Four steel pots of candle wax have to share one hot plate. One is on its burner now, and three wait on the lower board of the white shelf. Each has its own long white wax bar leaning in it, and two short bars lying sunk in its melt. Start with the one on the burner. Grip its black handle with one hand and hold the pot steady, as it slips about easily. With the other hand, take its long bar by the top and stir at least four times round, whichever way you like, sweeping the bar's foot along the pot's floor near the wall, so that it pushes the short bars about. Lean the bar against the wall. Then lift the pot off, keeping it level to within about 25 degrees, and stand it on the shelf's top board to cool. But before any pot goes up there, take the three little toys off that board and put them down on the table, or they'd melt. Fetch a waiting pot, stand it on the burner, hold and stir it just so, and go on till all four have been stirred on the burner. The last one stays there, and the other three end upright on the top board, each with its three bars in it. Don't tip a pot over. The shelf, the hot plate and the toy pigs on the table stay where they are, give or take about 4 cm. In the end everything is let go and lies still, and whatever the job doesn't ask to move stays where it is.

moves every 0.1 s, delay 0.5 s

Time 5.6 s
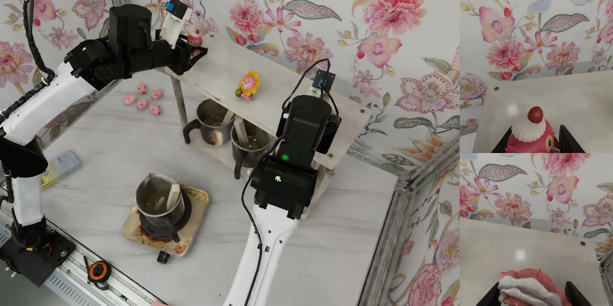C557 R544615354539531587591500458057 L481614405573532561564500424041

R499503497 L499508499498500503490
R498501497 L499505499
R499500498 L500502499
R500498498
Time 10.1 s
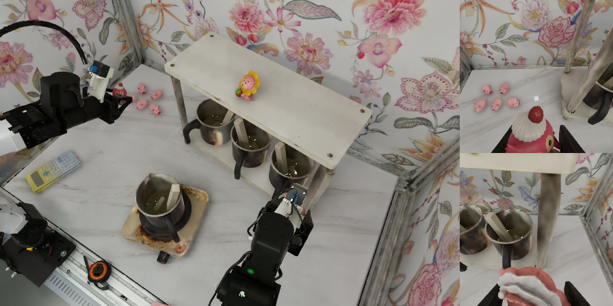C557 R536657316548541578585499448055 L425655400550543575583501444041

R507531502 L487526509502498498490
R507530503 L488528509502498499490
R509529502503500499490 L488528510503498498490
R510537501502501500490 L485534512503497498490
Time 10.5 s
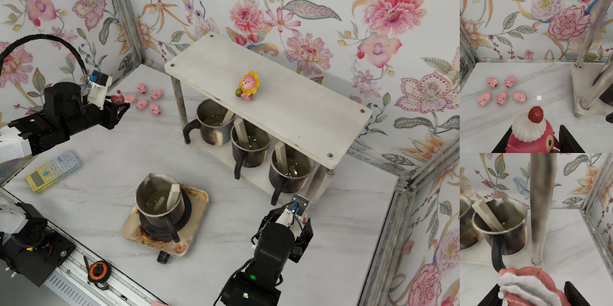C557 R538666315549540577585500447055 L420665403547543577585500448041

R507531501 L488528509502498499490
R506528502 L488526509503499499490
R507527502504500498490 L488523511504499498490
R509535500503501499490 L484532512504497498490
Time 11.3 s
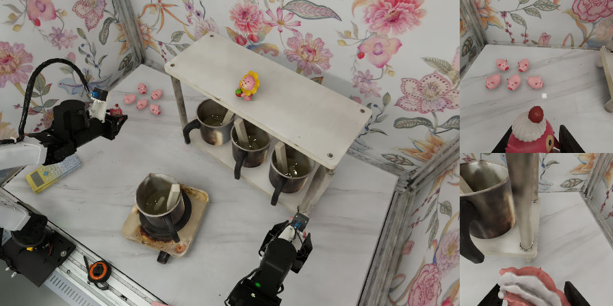C557 R543688314551542575583500444055 L411685410541544580589500454041

R505524499503501499490 L487525507503498499490
R503515501504500498490 L492518504504500499490
R503509502505500497490 L496511503505500498490
R502511500504499498490 L496512501504500498490
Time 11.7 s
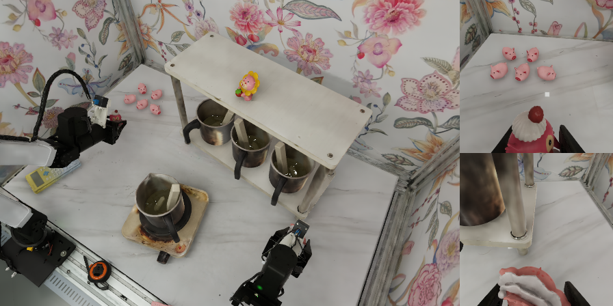C557 R545699314551544574582500443055 L406696413538544581591500458041

R500513498503499499490 L495513499
R500510498 L495511499
R498506498 L496506498
R498506498 L497506497
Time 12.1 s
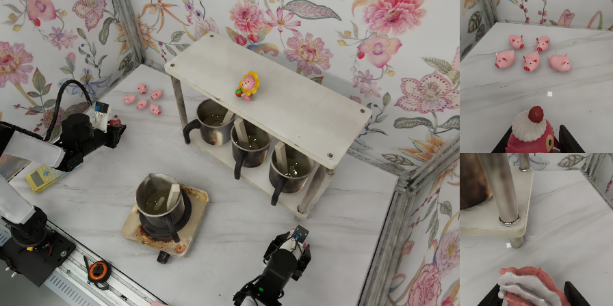C557 R546707314552544573582500442055 L403705416536545582592500460041

R497508497 L498507495
R497513496 L497510495
R496515495 L497513494
R497513496 L497511494
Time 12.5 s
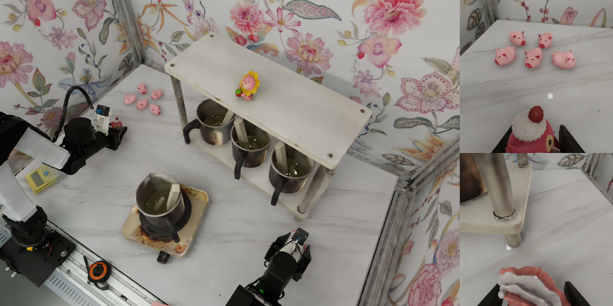C557 R547710314552542574582500442055 L402709417535543583592500461041

R497509496 L497507495
R497505496 L497504495
R497504496 L497503495
R496506495 L497504494
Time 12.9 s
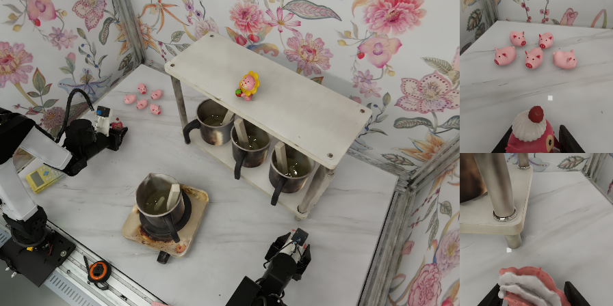C557 R547712314552541575582500442055 L402711417536542583592500461041

R496507495 L496505494
R497507496 L497505495
R498505497 L498503497
R499502499
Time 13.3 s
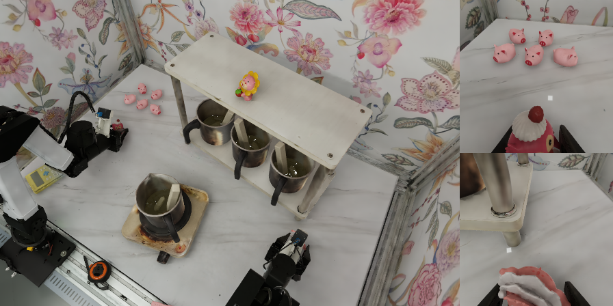C557 R547712314553540575582500443055 L402712417536542584592500461041

hold
hold
hold
hold
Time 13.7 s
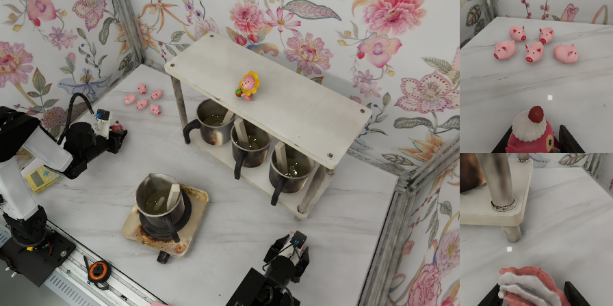C557 R547714313552541575582501443055 L401713416536542583592500460041

R499501500499500500536 L500500500500500500540
R499501500499500500536 L500500500500500500540
R500501500499501500531 L500500500500500500535
hold
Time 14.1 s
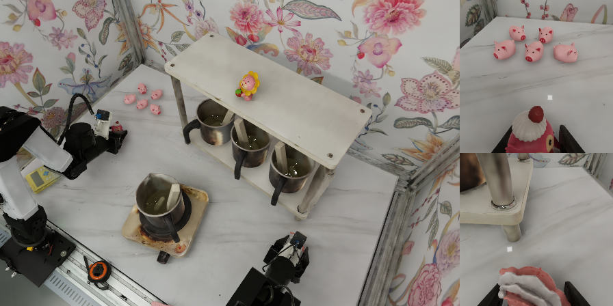C557 R547714313552541575582501443055 L402713416536542583592500460041

hold
hold
hold
R499494498 L499492497
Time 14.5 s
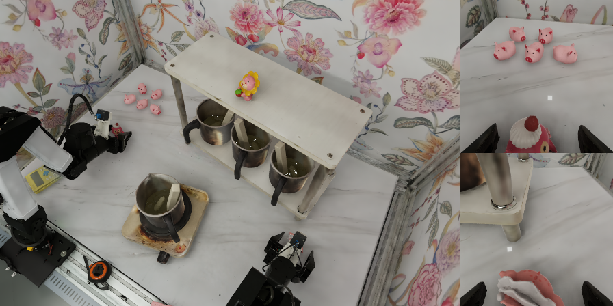C557 R547714313552541575582501443089 L402713416536542583592500460079

R497488496 L497483494
R495474494 L496461487
R492467491 L495442483
R485467487498497502500 L502435476500502500500
R479472484495496504500 L510444469496504502500
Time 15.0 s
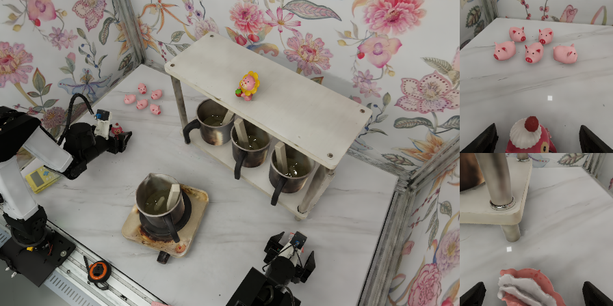C557 R547714313552542574582500442089 L402713416536542583592500460079

R474486486493493506500 L518466469492506503500
R471496490492491506500 L523477472492506504500
R470501494492490506500 L521483475492505503500
R476503496493491505500 L514489482494502503500
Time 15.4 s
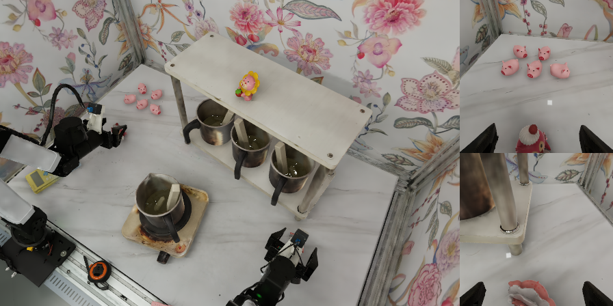C557 R546699312554534577582500442089 L400693412537534586592500460079

R476500498495490504494 L514480483497502501500
R474499500497489503494 L517472483499502500500
R469497502498487502495 L522464480500504499500
R474496502499488501500 L516467485
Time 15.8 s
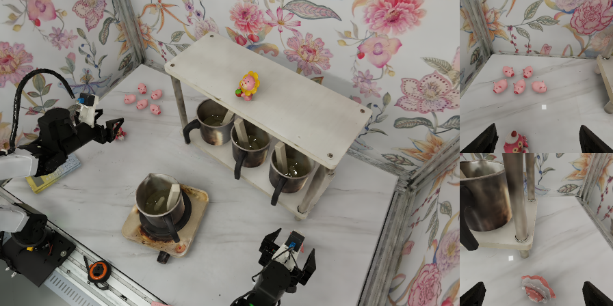C557 R539692308550536579585500447089 L408681403546537581587500451079

R474498501499488501500 L515468486500501498500
R473500500499488502500 L516470484499502499500
R468500501499486501500 L522465480500503499500
R474501500499488501500 L516467484501502498500
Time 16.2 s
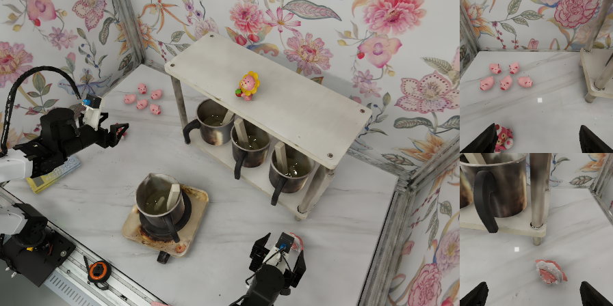C557 R532691307542539582589500454084 L415676397550539577583501445079

R474504499498488502493 L516468485501501498500
R472506498498488502493 L518470484501502498500
R467504499498486502500 L524466482501503498500
R473504499498488501500 L520471486501502498500
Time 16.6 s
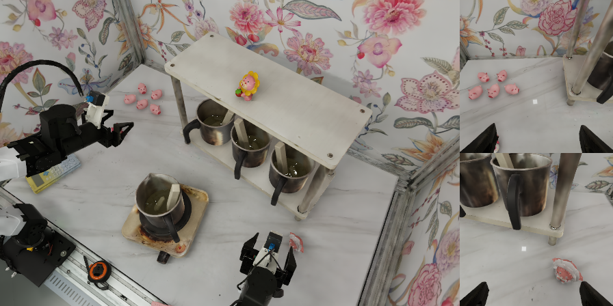C557 R524688307533537587593500464083 L423668392555539574580500440079

R475505498498489501500 L521475488500501498500
R474504498498489501500 L524478488500501499500
R469503498499487501500 L530475486500502499500
R475504498498489501500 L524476488501502498500
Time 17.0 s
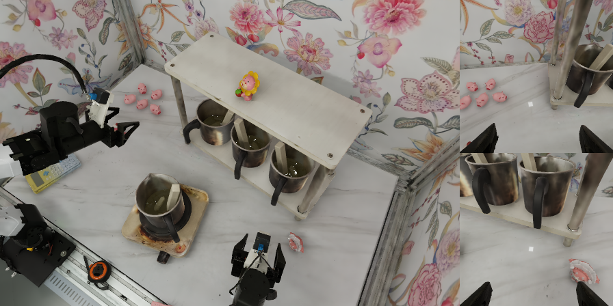C557 R517687307523536590597501475077 L430660386561536570575500434079

R476504497499489501493 L523476489501501497500
R474503498499488501493 L525477489501502498500
R469503498499486501495 L532474487501503498500
R474503498499489501500 L526476489501502497500
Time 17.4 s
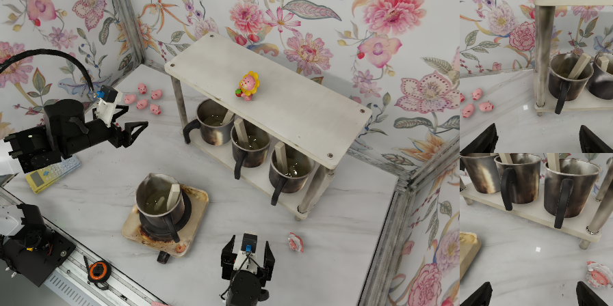C557 R509687307513537592599500485077 L440654381565536567571501430079

R475502497499489501500 L525476489501502497500
R475501497499489501500 L526476488501502497500
R472500497499488501500 L533473486501503497500
R476500498499490501500 L526477488501502498500
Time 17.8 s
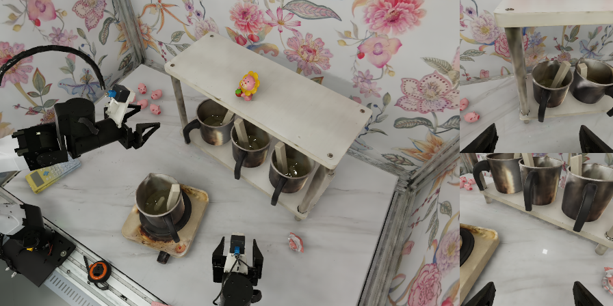C557 R502686307503535594600500496071 L450649377570534563567501426079

R476498498500490501493 L525477489501502498500
R476496499501490500493 L526477488501502498500
R473494499501489500500 L533474485501504498500
R480494499501491500500 L526479487500503498500
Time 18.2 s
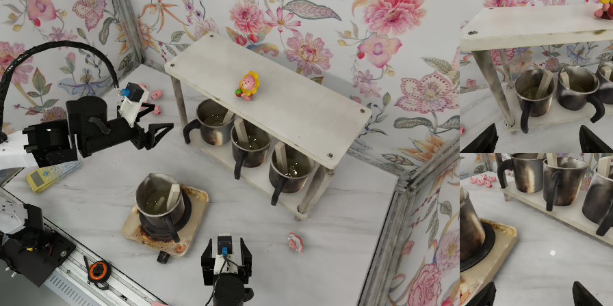C557 R494686307493536593600500507070 L460644373574532559562501422079

R480493500502492501500 L526478490500503499500
R479491500502491501500 L528477491501503499500
R472490500503489501500 L535473489501504499500
R479488501503492501500 L527479489501504499500
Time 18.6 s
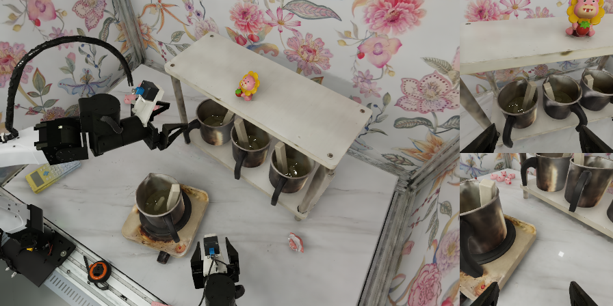C557 R486686306481536591598501520064 L471639369578530555558501418079

R481485503505493501493 L523479496501503500507
R485483504505495501493 L519479503500502501507
R484482504505494502500 L521477505500502500500
R486481504505495502500 L518480504
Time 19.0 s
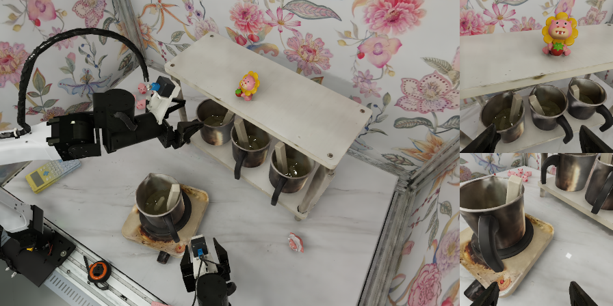C557 R479688305471538588595501531064 L481633367580528552554500416079

R489480504506496502500 L512487504500502502500
R491481504506497502500 L508491504
R492481504506497502500 L505493504
R492482504505498502500 L504493504
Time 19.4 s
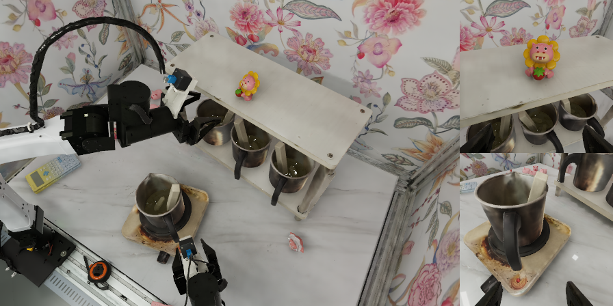C557 R473688304464539585592501538058 L490627367582526550552500415085

R492483504505497502500 L503492505
R492482504505497502500 L503491505
R493482504505498502500 L503491505
R492482504505498502500 L503491505
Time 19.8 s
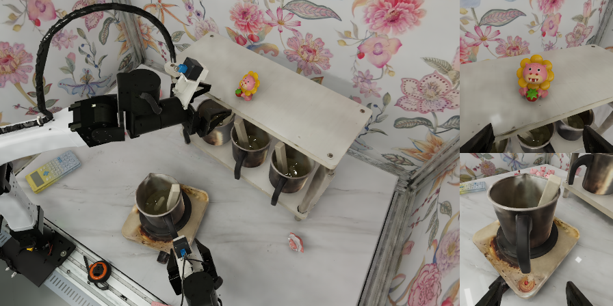C557 R470688304461538584591500542058 L494624368583527549551501414085

R493482504506498502500 L502493503
R496483505505499503500 L500495502
R498483505505500503500 L499497500
R498484504505500502500 L499497500
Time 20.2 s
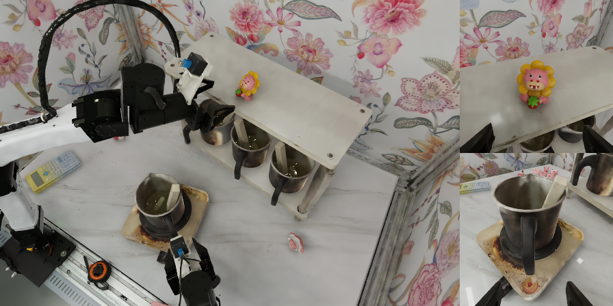C557 R469688304460539583590500544058 L496622370583527549551501414085

R498484504505500502500 L499496500
R498485504504500502500 L499496500
R498486503504500502500 L499496500
R499489502503500502500 L499497500
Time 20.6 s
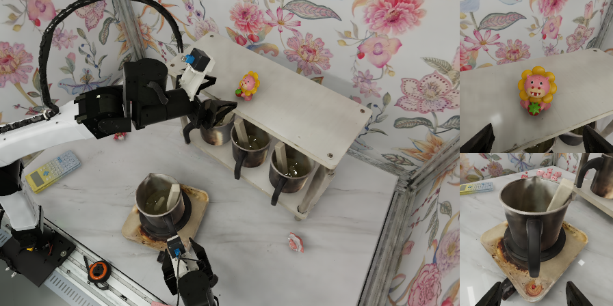C557 R467687304458538582589500545058 L497621371583528549550501414085

R499496501
hold
hold
hold
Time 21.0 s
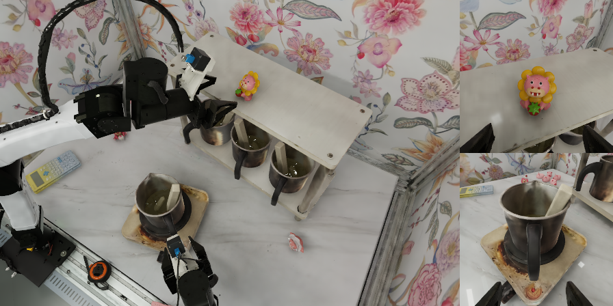C557 R467684305458535584589500545058 L497621371583528549550501414085

hold
hold
hold
R498503504 L506501504
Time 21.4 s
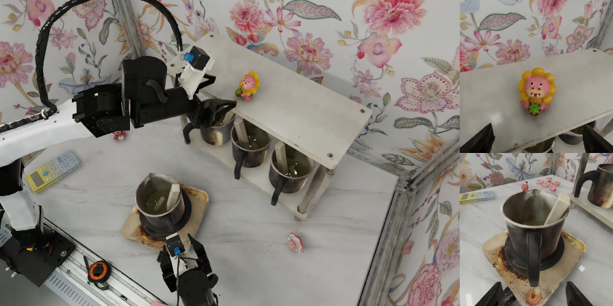C557 R467683306457533584589500545058 L496621371583528549550501414085

R495505509 L512503508
R491509519501500500494 L523507514
R488511526502501501494 L531512519
R487510531505502502494 L536515521
R487506531507502503500 L535517520
R492498523508502503500 L523513512
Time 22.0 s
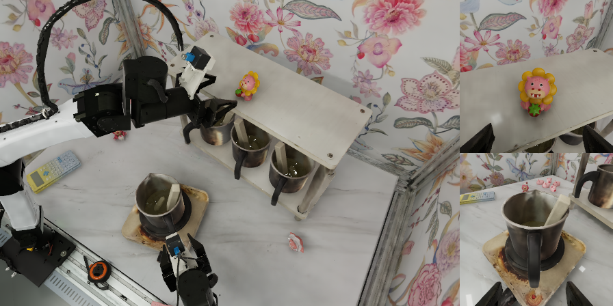C557 R466684306457534584589500546058 L498620372583527549551501414085

R494491518509502503500 L517511508
R495490516509502503500 L513508506
R497495512505501502500 L510504504500501501460
R499496507503501501500 L505509502499501502460
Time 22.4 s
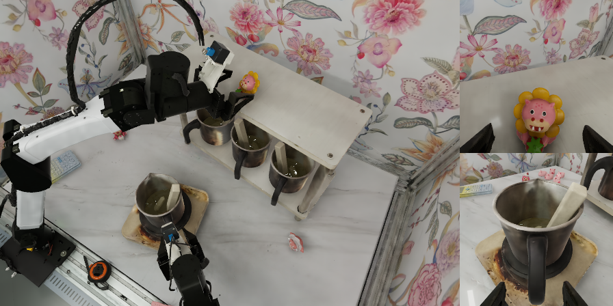C557 R461692315457539582589501546050 L509623379583526550551501414085

R500492504504501501500 L501514500498501504460
R501493503503501501500 L500513499498501504460
R501496502 L500514500498501504460
R501499501 L500514499498501504460
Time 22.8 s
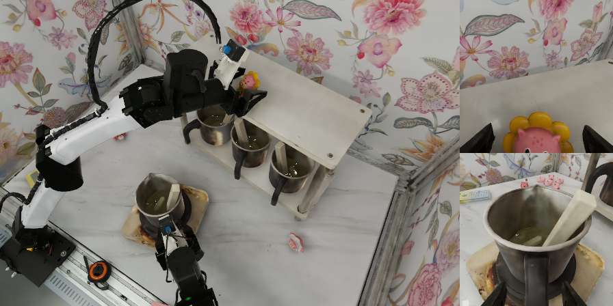C557 R459692319457534584589501545050 L515623382584524550551500414068

L497506498499501503490
L495501496500500502490
L494497496500500501490
L494497496
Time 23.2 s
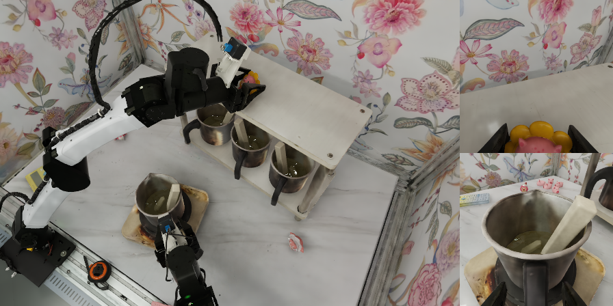C557 R459691320457531585589500545050 L515623382584524549551501414057

L494493496501500500490
L493490495
L493488495502500499490
L493485494502500498490
